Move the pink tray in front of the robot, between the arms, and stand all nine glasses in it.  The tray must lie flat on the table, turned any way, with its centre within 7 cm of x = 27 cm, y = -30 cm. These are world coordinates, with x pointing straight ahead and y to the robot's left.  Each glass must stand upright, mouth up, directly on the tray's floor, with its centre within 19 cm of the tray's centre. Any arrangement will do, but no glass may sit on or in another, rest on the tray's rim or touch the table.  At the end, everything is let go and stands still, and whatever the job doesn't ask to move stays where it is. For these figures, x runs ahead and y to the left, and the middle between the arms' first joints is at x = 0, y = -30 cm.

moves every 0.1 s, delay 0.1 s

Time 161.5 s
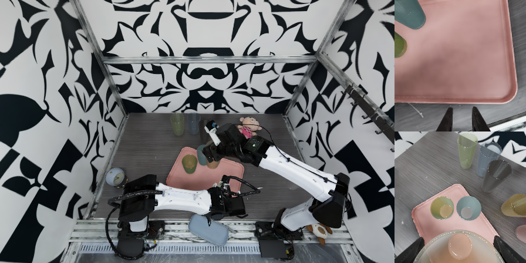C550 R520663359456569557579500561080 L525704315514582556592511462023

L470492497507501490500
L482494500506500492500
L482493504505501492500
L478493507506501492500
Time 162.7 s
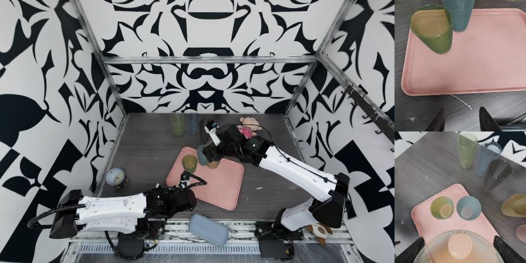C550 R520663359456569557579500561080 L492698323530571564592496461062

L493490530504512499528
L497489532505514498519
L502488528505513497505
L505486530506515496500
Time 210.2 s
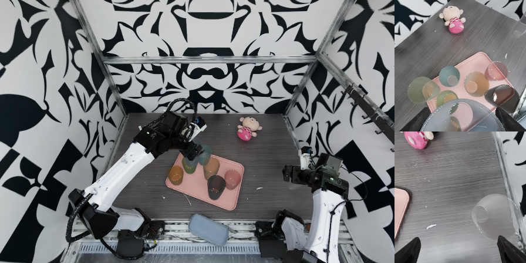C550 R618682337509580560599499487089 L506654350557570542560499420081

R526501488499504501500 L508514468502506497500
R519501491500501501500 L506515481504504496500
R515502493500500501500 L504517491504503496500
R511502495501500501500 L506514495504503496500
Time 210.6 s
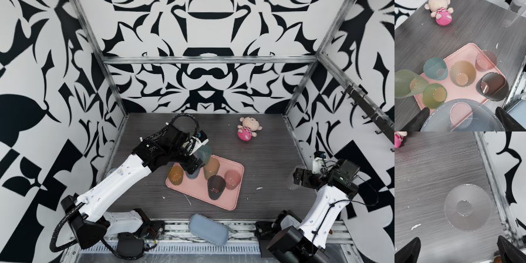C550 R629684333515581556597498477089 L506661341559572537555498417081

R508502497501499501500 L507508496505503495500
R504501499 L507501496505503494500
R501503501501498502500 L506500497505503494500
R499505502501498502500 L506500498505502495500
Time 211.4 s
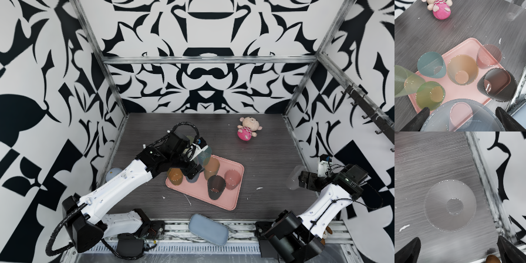C550 R634687331517581555597497474089 L507668341559572538555499416081

R497504502502499502500 L505498497504503495500
R495502503502498502500 L505495497504503495500
R495501502502498502500 L506494497504503495500
R494501502501498503500 L505494496504503496500
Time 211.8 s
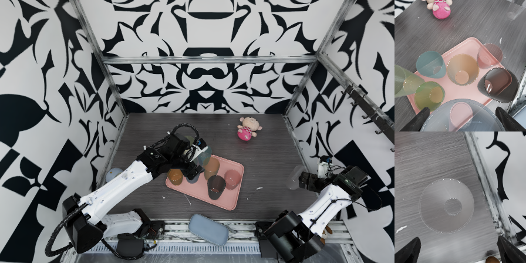C550 R635688331518581556597496474089 L507669341559571538555499416081

R494501502501498503500 L505495496503503496500
R493500501501498503500 L504495496503503496500
R494501501501499503500 L504495496503503496500
R495501500 L504496497502502497500
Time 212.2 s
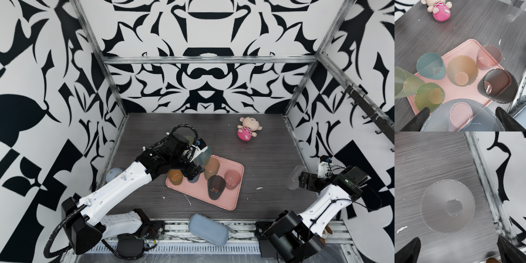C550 R634688331517581557597497475089 L507668340561569539554499416081

R496501499 L503498499
R496502499 L502500500
R497501499
R499501499
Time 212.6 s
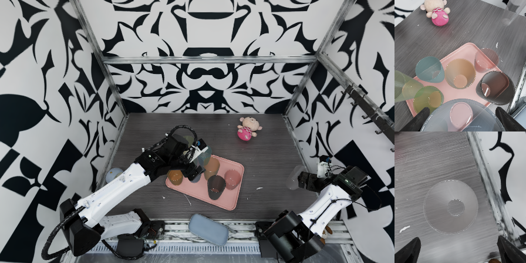C550 R633688332515581557597499476089 L508668340563567539553499415081

hold
hold
hold
R497504502
R494509505
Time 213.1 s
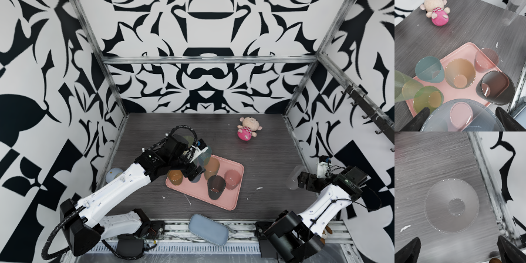C550 R633688331515581557597500475089 L508668340563567539553499415081

R499518512
R508523518501502497500
R518521527501503495500
R524517534502504494500
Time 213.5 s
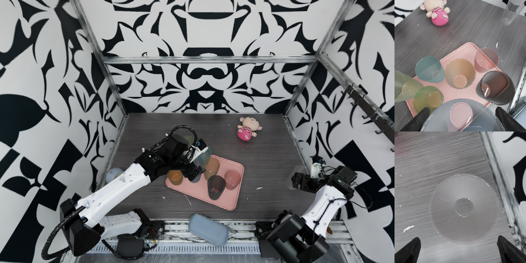C550 R629697335509582556598503479089 L508668340563567539553499415081

R525508537502504494500
R524501535503505493500
R517495529504505493500
R512490524504505493500
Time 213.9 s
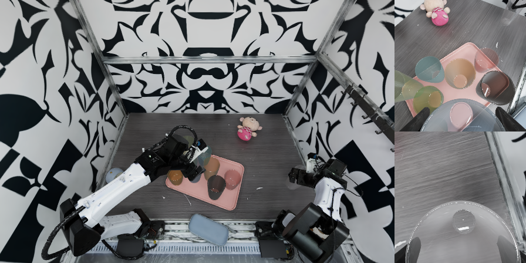C550 R632703344508584554598504479089 L508668340563567539553499415081

R511489517504505493500
R512489511504505494500
R513490508503505494500 L500508500500501501500
R512490507503504495500 L500514501500502501500
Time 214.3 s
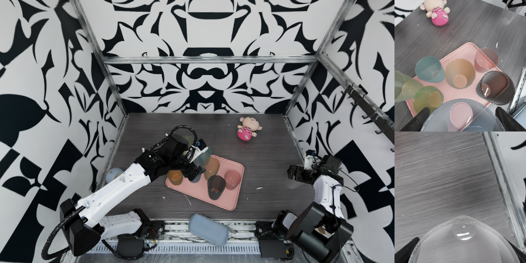C550 R632702347510583555597503478089 L508668340563567539553499415081

R511491506502503495500 L500528501500505500500
R510491506502503495500 L501534502501507499500
R509491505502502495500 L503527503502507498500
R507492505502501496494 L504523505504507497500
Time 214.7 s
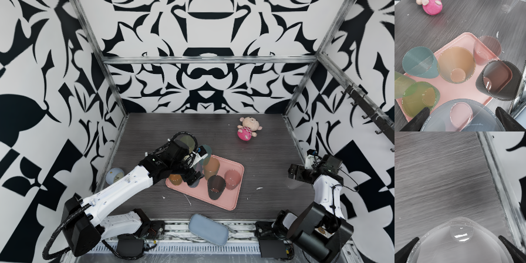C550 R633701347514582556597501475089 L507681338562572532548498412081

R505494503501501498494 L507523507505508495500
R502497502501500499489 L505520507504507496500
R500499501500500500489 L504520506503505497500
R499500500500500500489 L506515507503504496500
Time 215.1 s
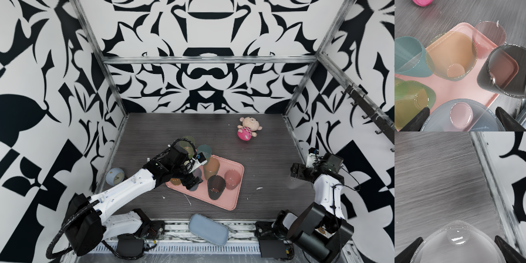C550 R635700348516581557597499475082 L507691338564571529543499410081

R496494499500500501494 L506513507503503495500
R492487498500500501494 L504512506502502496500
R481479502500497501494 L503503506502501497500
R471474506500494500504 L503498505502500497500
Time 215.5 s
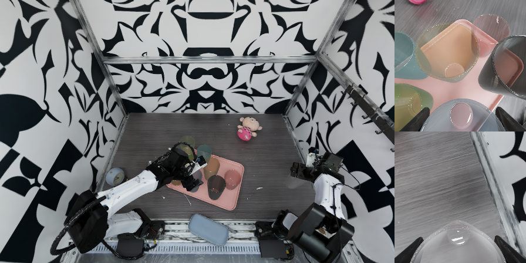C550 R633697349515581557597499475081 L508695339567569529540499408081

R474479504500495501500 L501498504
R472485506499492501500 L501499504
R470489508498488502500 L500499503
R474492507498489501500 L500499503
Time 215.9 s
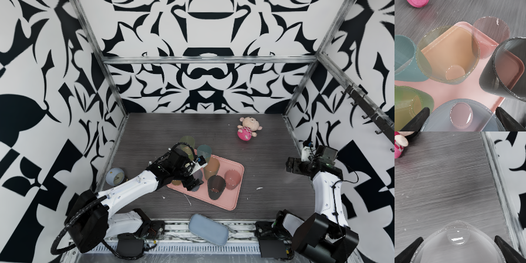C550 R624691353510580559599498486082 L508695339567568529540500408081

R471492511499485501500 L500499502
R468494514498482501500
R474496511498485501500
R472494513499483501500 L500500500500500500514
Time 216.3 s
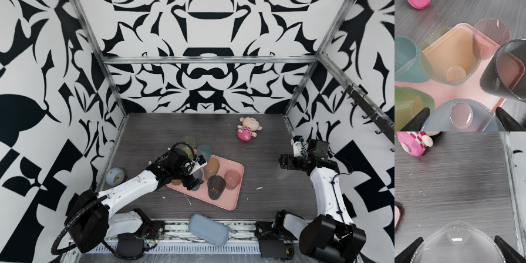C550 R615688359500581559600498502082 L508695340568567530540500409081

R469493513500480501500 L500500500500500500510
R461492516500476501500 L500500500500500500507
R456491517500473502500
R456492513500473502500
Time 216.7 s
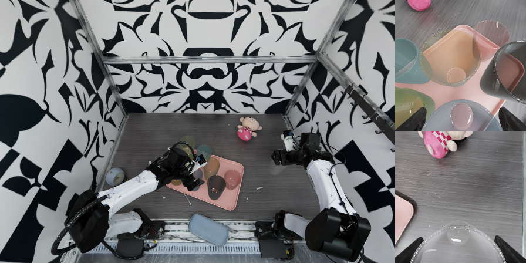C550 R605686365490581557598498521082 L509694340568567530540500408090

R457492510500473501500
R456492507500472501500 L496495498
R455492505499472502500 L494490497
R455492502499472502500 L491480495
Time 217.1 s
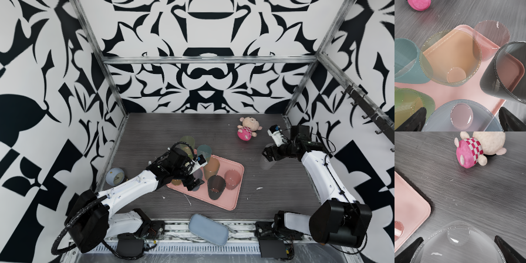C550 R593683370476581553590497544082 L508695340568567530541499409090

R455493499499472502500 L490470494
R454493496499471502500 L488460493501498500500
R454493495498471502500 L486456491500496500500
R457494493498473502500 L475464494499493501500
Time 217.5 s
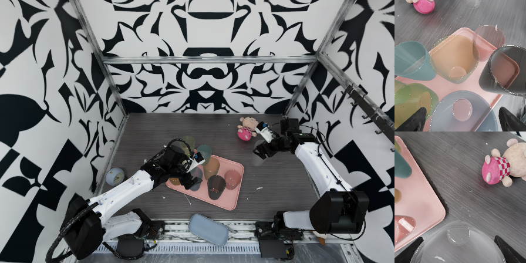C550 R579681372463581545575497566082 L505685338569566531542500409090

R460494490498475502500 L463473499498490502500
R467496488498479502500 L459483502497489503500
R469496488497480502500 L459487502497490503500
R470496488497481502500 L460487502498491502500
